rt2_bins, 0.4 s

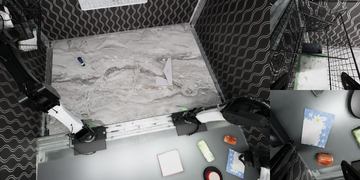R -268 -495 122, -3 -3 -100, 34 94 -4, 92. L 503 504 355, 82 8 -57, 8 -100 -2, 92. Camera -111 50 889, 37 -7 -93, -18 -98 0

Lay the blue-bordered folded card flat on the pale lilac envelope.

0 128 128 128 128 128 128 1 98 55 144 126 129 130 0
